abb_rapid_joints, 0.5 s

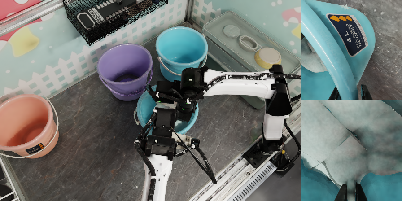R joints 44 109 100 -82 10 15, 278 -79 147, 13 -12 -98, 47 -86 17, 9. L joints -48 82 70 -48 0 91, 247 43 170, 36 -37 -86, -58 63 -52, 19. Camera 7 286 962, 41 -32 -86, -62 -79 0
T_ROB_R: MoveAbsJ [43.9,108.6,100.4,-81.7,9.8,14.9], vmax, fine, tool0;
T_ROB_R: g_MoveTo 8.7;
T_ROB_L: MoveAbsJ [-47.6,82.1,70.5,-47.9,-0.3,91.0], vmax, fine, tool0;
T_ROB_L: g_MoveTo 19.2;

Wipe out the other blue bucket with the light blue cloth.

T_ROB_R: MoveAbsJ [39.5,110.1,110.9,-88.1,9.9,10.3], vmax, fine, tool0;
T_ROB_R: g_MoveTo 0.0;
T_ROB_L: g_MoveTo 5.5;
